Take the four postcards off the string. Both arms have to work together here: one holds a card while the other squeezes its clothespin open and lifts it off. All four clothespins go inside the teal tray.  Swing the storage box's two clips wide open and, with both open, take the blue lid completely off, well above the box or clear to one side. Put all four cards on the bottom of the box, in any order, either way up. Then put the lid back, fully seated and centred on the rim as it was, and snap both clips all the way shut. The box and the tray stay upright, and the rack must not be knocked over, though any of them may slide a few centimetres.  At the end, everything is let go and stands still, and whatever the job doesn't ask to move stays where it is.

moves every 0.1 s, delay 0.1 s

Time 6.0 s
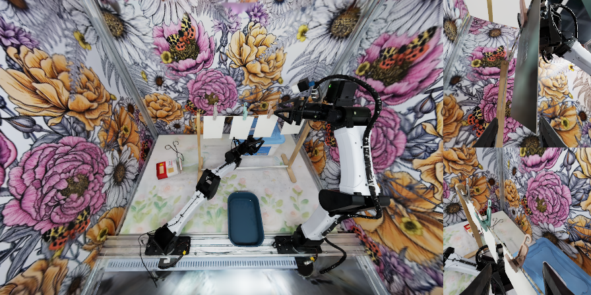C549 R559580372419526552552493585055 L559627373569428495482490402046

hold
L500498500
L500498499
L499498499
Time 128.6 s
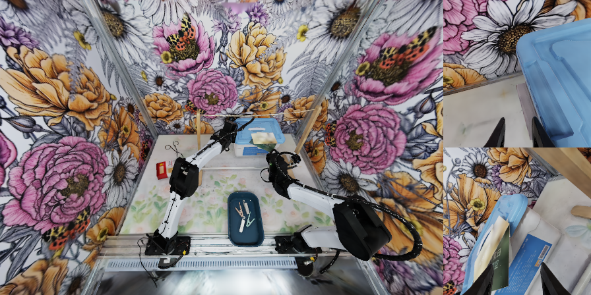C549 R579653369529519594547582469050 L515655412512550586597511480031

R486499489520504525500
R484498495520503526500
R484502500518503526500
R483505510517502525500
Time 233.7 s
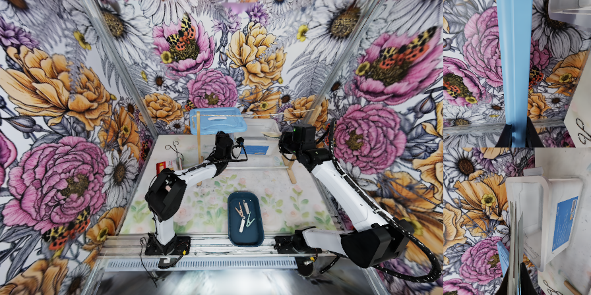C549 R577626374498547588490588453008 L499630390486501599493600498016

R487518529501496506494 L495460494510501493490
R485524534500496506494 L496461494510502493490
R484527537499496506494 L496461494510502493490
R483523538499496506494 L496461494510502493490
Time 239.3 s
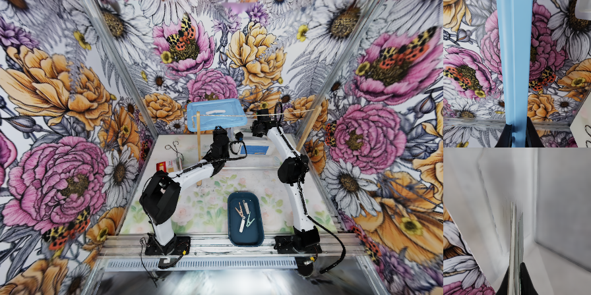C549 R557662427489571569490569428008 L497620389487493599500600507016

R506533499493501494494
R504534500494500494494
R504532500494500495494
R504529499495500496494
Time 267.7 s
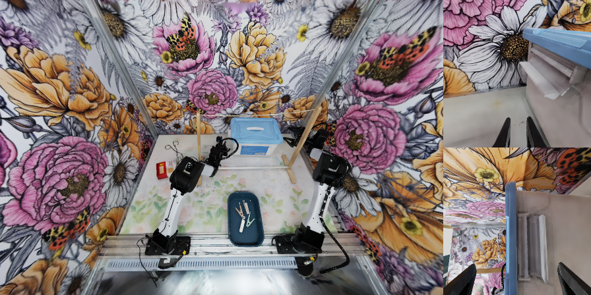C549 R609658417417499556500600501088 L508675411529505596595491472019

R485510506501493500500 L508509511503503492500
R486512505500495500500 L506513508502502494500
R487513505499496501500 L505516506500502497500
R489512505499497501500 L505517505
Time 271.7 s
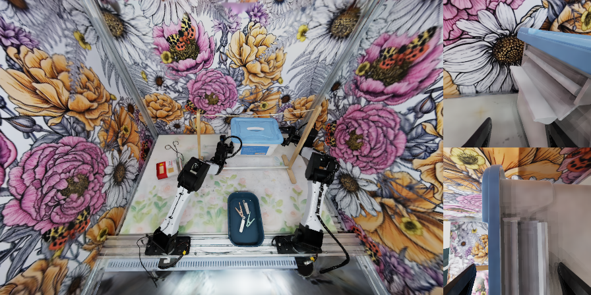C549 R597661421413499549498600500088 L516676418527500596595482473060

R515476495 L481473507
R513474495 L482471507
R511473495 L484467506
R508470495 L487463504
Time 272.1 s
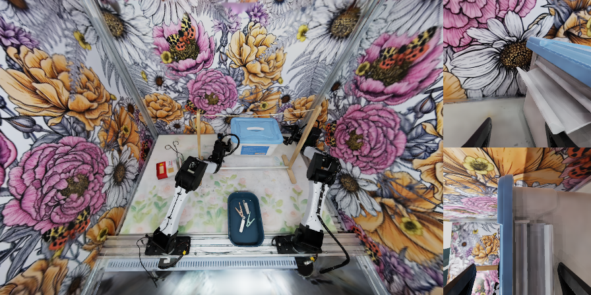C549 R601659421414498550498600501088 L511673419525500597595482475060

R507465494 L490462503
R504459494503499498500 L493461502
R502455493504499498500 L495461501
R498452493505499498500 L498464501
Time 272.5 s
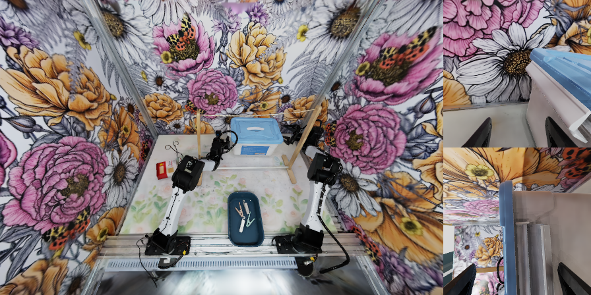C549 R603658422414499551497600496089 L509668420525500597595482475060

R494450493507498497500 L501466501
R489452493507498497500 L505469501
R485456494507498497500 L509469500
R487467494505498498500 L507467501503500498500
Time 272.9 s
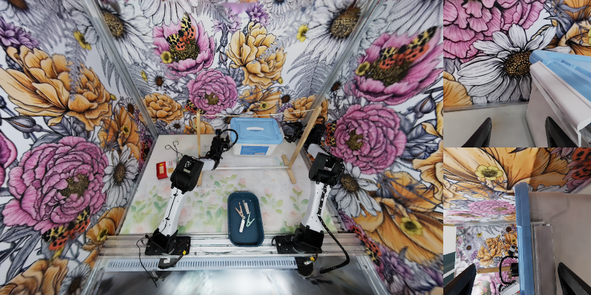C549 R604652421414499552497600498089 L508667420525503597596483476060

R489478495504498498500 L505466502504500498500
R496483495503498499500 L503466501504500498500
R504483494502499499500 L501465501504500498500
R511480493502500499500 L497463496504500498500
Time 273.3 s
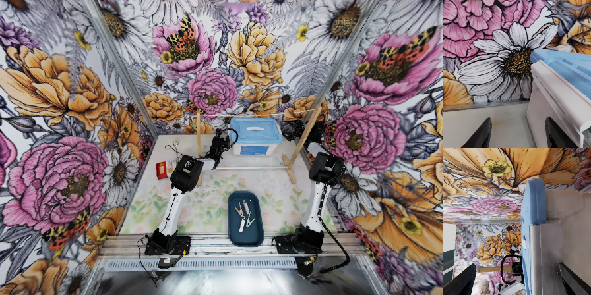C549 R602648421414499551498600500089 L508667421525504597596483476060

R517476492502502499500 L494460491504500498500
R521469491502504499500 L490454483505500497500
R525464490502506499500 L489453479505500497500
R519464490503505499500 L493458484505501497500
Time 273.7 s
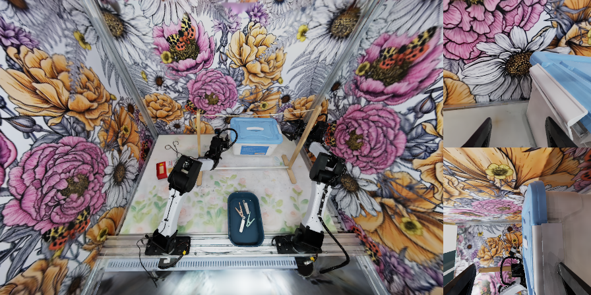C549 R605647421415499553498600499089 L507664417525505597596483477060

R515458490503505498500 L493456484505501497500
R513456491503506499500 L492454481505501497500
R513458492502506499500 L492453477505500497500
R511459493502505499500 L493452478505500497500
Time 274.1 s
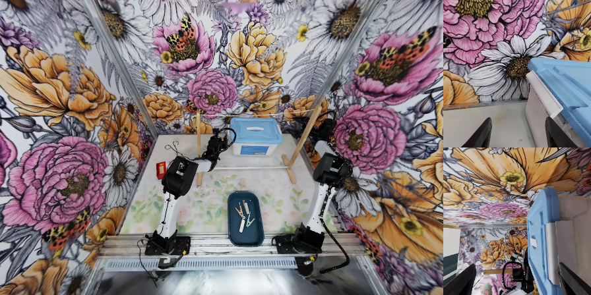C549 R610639419417499556498600500089 L504658412525504597596483476060

R509467494501504499500 L495462486504500498500
R508476494501503499500 L497474492503500498500
R506482494501503499500 L499484496
R505484494 L499488497
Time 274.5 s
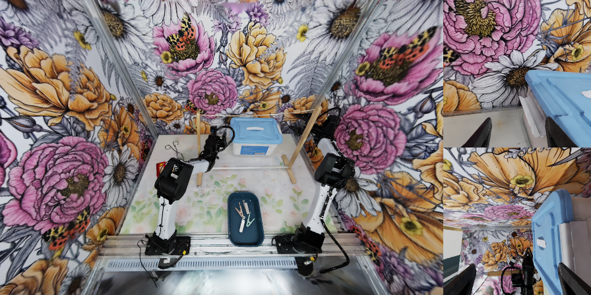C549 R611634419419499558498600500089 L503650408525500597595482475060

R504484494502502499500 L499487497
R504483494503502498500 L500486498
R504485494503501498500 L499486498
R503492496 L500488498
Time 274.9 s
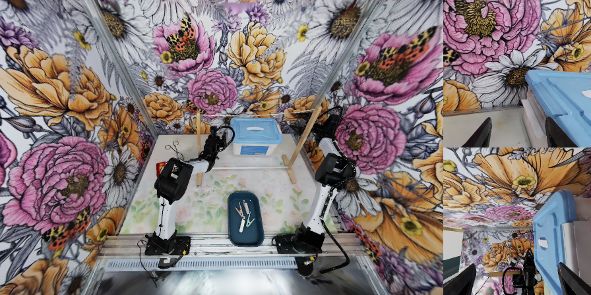C549 R612631418419499559499600501089 L503649408525500597595482475060

L500493499
R500506501
R499506501 L501503500
R499506501 L501503501
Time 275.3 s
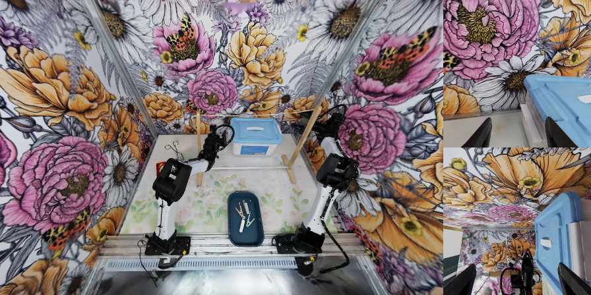C549 R612628418420498560500600503089 L502646408525499597595482475060

R499506501 L500502501
R499505501 L500501501
R499505501
R500505501
R500505501
R500505501
R500505501
R500505501
R501504501
R500504501
R501504501
R501504501
R501503501
R500503501 L502508502499499501484
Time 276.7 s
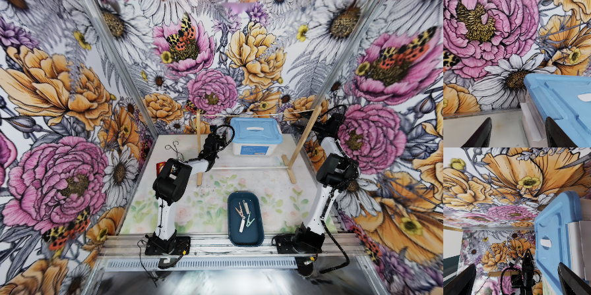C549 R612629418420498560500600503089 L503647408525499597595482475060

R500503501 L503517504497499501484
R500503501 L506531504496499502491
R500502501 L507545505493499503500
L507554503493500503500
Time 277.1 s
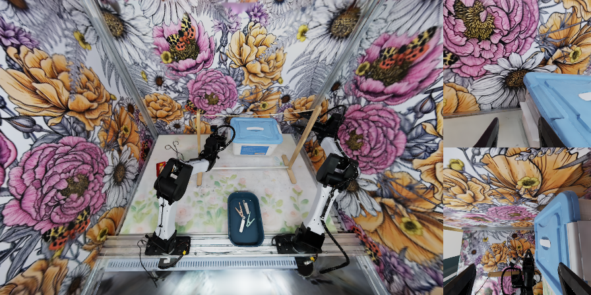C549 R613629418420499560500600502089 L504650408526501597595483475044

L506554502494501503500
L503539500497501501500
L505538502500503500500
L507539504502505499500
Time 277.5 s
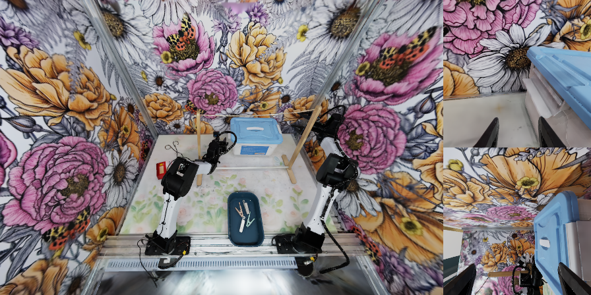C549 R613630418420499560500600502089 L505664409526508596596484476044

L507535504502505499500
L512530512505505498500
L517516520510504495500
L521504524511503494500
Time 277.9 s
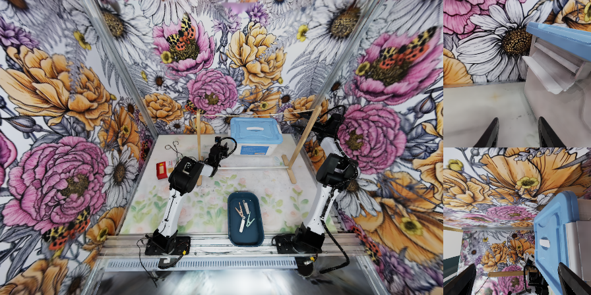C549 R613630418420499560500600502089 L508677411530508595595484472044

L521502520507502496500
L520499510503503498500
L522496503502503499500
L518500498499504501500
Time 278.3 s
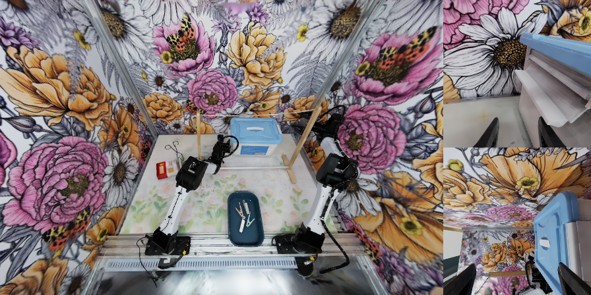C549 R613630418420499560500600502089 L513675419531498595594482469044

L514498497499505501500
L510491497500504500500
L505487499
L502484499
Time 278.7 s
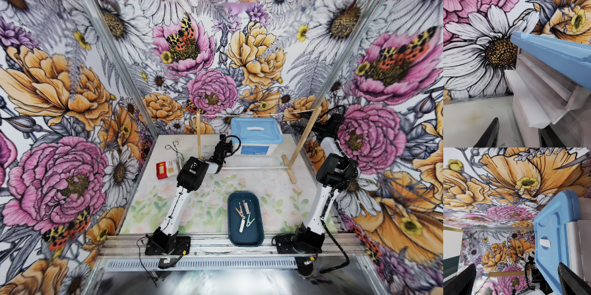C549 R613630418420499560500600502089 L517675418534499594593482467044

L500479499
R499505500 L496476500
R497511501500498500500 L493475500
R493521502500496500500 L491478501
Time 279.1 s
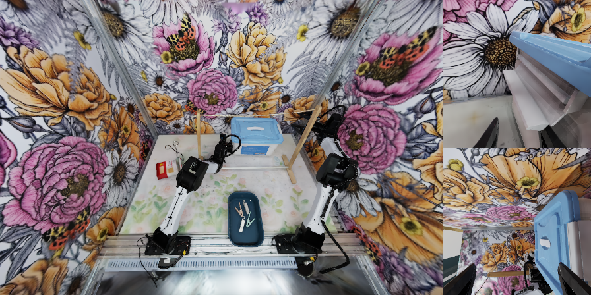C549 R613630418420499560500600502089 L517674418535500594592483466044

R490529503499495500500 L488483501501500500500
R484534504499493501500 L484485502500498500500
R478534504499492501500 L481483503
R476527503500492500500 L481479503500496500500
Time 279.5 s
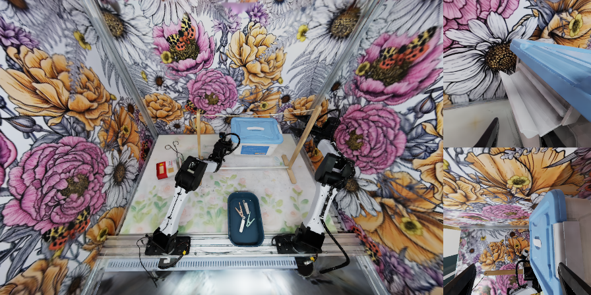C549 R611638419418499557499600502089 L516671419535500594592483466044

R477519502501492500500 L482477502501496500500
R481509500501494499500 L485475501501496500500
R485505500501496499500 L487472500501497499500
R488501499 L490470500501497499500
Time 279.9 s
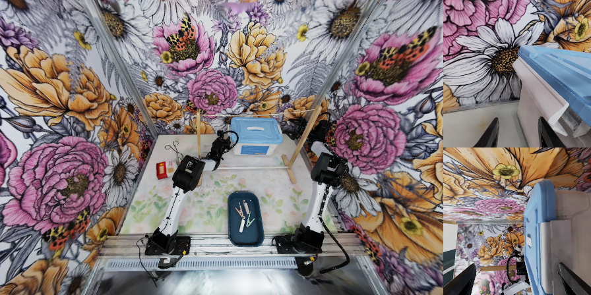C549 R605644420415499552499600501089 L513668420533501594593483468044

R490501499 L492470499
R491501499 L494473498
R492500499 L498475498502501499500
R492500499 L500478498502502499500
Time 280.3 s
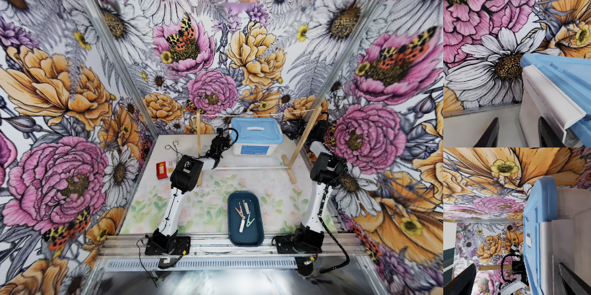C549 R604645420414499551499600501089 L512663420531501595594483469044

R492499499 L502482499502503499500
R492498499 L504483499502504500500
R492497499 L506482499502505499500
R492497499 L509482499502507499500
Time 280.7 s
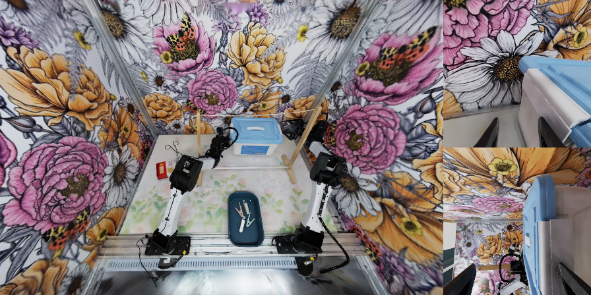C549 R603646420414499551499600501089 L512662420532501595593483468044

R492497499 L508481498502506499500
R493496499 L508482498502506499500
R493495498 L506483497503504499500
R493495498 L505483497503504499500
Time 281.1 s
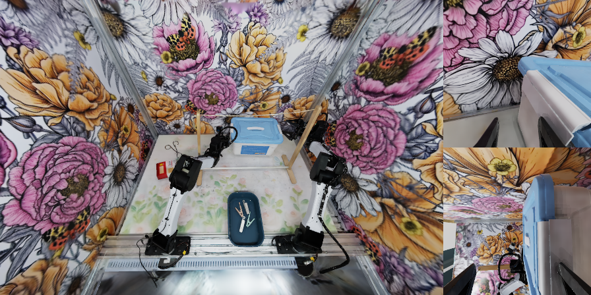C549 R603646420414499551499600501089 L512662421534502594593483467044

R493495498 L505483497503504499500
R493493499 L505484497503504499500
R494491499 L505484497503503499500
R494491498 L505484497503502499500
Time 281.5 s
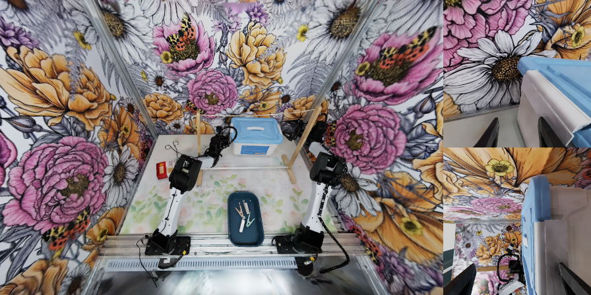C549 R603647420414499551499600500089 L512662421535502594592483466044

R494491498 L504485497503502499500
R494492498 L504486498503502498500
R495492498 L504490498502502499500
R495492498 L504496498
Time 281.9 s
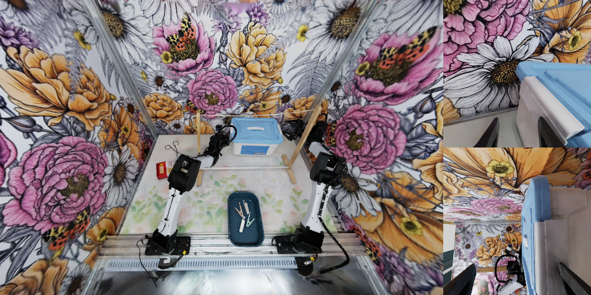C549 R603647420415499552499600500089 L512659421536501593592483464044

R495493498 L504499499
R495494498 L504499499
R495495498 L504499499
R496496498 L504499499
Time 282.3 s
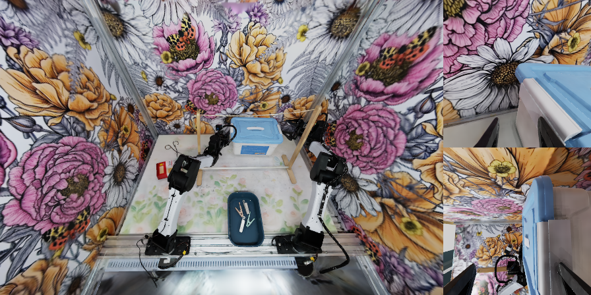C549 R602646420415499552500600501089 L512658421536501593592483464044

R496497498 L504499499
R496497498 L504499499
R496497498 L504499499
R500497498 L500500499501498499500
R503497498 L496500498501496499500
R508496498 L492499496500493499500
R512495498 L489499493500491500500
R517490497501501500500 L486495486499491500500
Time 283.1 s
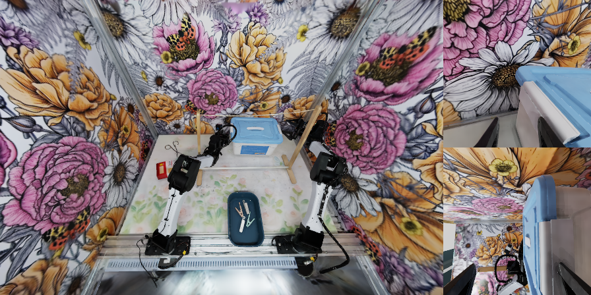C549 R602645420414499551500600502089 L511657421535499594592482466044

R522490497500504501500 L484492480499491500500
R527487496499506501500 L482488476498491501500
R532481496499508501500 L480487475497492501500
R536477496499511501500 L475491478496491502500
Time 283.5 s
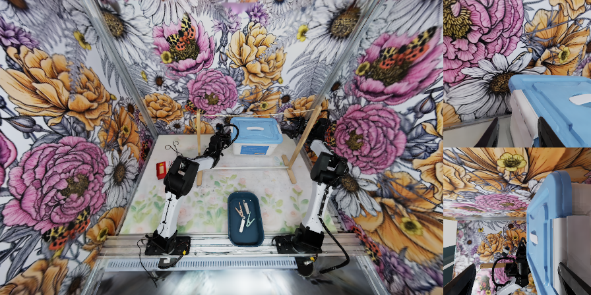C549 R602640419413498549500600503089 L513647413535495594592482465043

R541477499498513501500 L469498483494489502500
R541484501497514502500 L468509489492488503500
R543490503496514502500 L470517493491488504500
R540499506496513502500 L472528501490488505500
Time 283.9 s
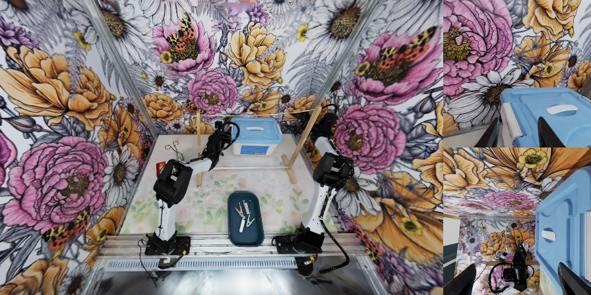C549 R602629416414498550501600505089 L513634404535489593591481463043

R537505508496512502500 L475536505489489506500
R534508508497511501500 L476542509488490506500
R534509508498511501500 L476543509488490506500
R534508508499511501500 L476541509489490505500
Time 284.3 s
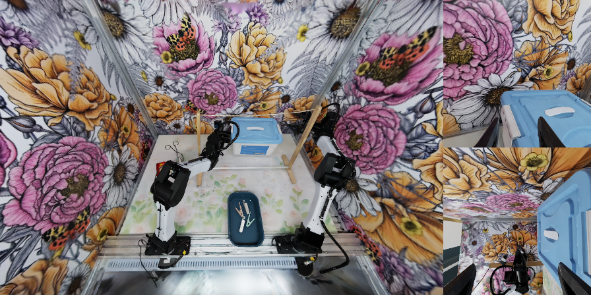C549 R604628416414498552499600502089 L512632402535489593591481464043

R534507508500511500500 L476540509489490505500
R530507507500509500500 L480534508491491505500
R520507506499506500500 L483522507494492503500
R507510505 L487513506497494502500
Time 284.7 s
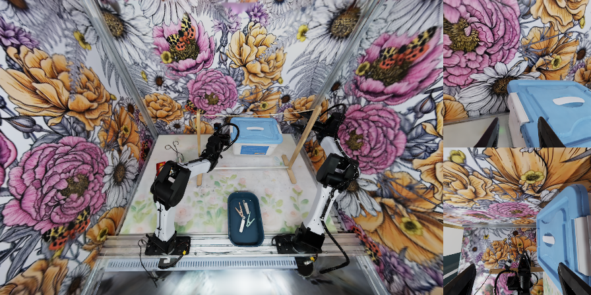C549 R612627416419498559500600503089 L509639403530497595593482470043

R500513504 L493508504498497501500
R497514504497499501500 L498506502
R497513503 L501505501
R497512503 L502504500
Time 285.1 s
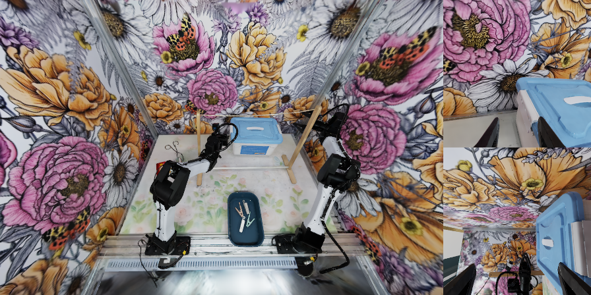C549 R614627417421498561501600504089 L506641404526499597595482474043

R498509502 L502504500
R498504500 L502504500
L502503501
L502503501
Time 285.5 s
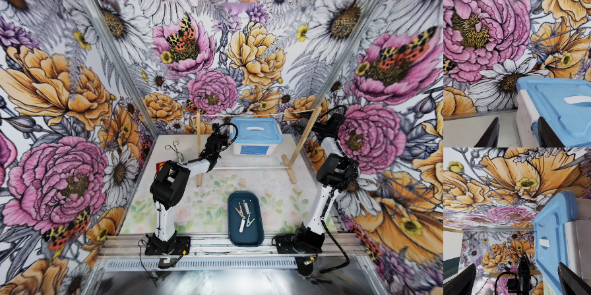C549 R613630418420499560500600501089 L506641404526499597595482474043

L502502500
hold
L501497500
L501497500
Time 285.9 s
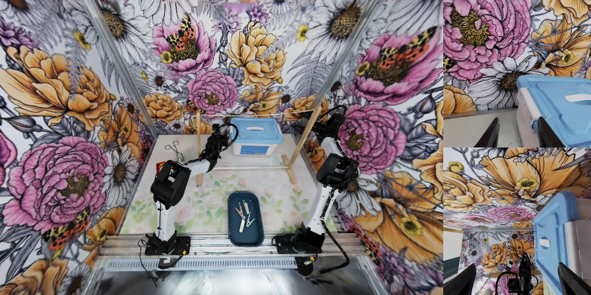C549 R613630418420499560500600501089 L506642404526500597595482474043

L501497500
R500498499 L501497500
R500497499 L501497500
R500497499 L501497500
R500497499 L501498500
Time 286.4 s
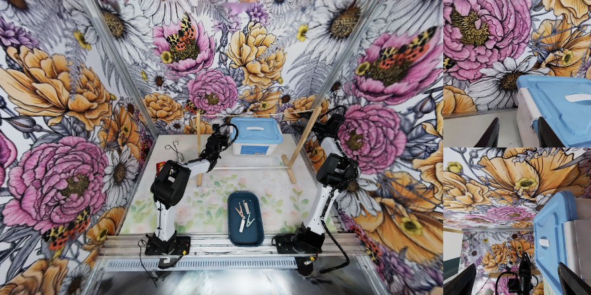C549 R613630418420499560499600501089 L506642404526500597595482474043

R500497499 L501497500
R500497499 L501497500
R500497499 L501497500
R500497500 L500498500
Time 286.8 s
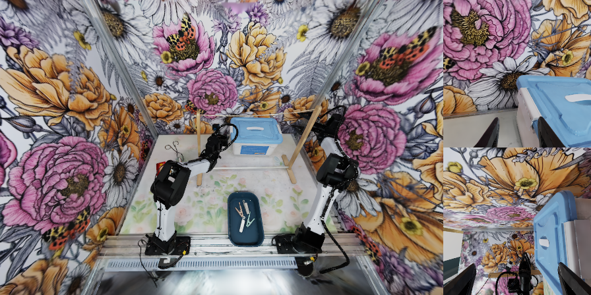C549 R613630418420499560499600501089 L506642404526500597595482474043

R500498500 L500498500
R500497500 L500498500
R500497499 L500498500
R500498499 L500498500
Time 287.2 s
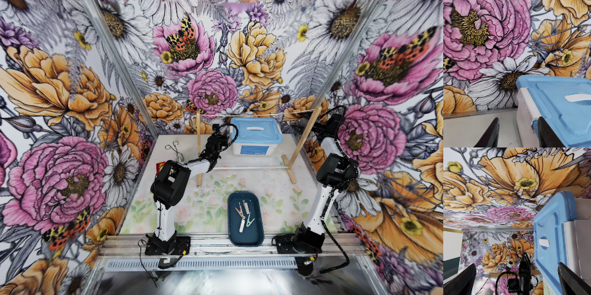C549 R613630418420499560500600501089 L506642404526500596595482474043

R500498500 L500498500
R500498500
